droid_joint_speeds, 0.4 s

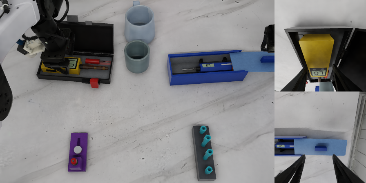R joints -10 117 101 -56 -6 -13, 463 -372 115, 32 4 -95, 7 -100 -2, 68. L joints -9 139 122 -71 7 -94, 474 211 35, 2 -13 -99, 100 -8 3, 61. Camera 10 -4 703, 47 1 -88, 0 -100 -1

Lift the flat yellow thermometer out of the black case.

[0.00, 0.00, 0.00, 0.00, 0.00, 0.00, 0.27, 0.00, 0.02, 0.04, -0.03, 0.00, 0.00, 0.42]
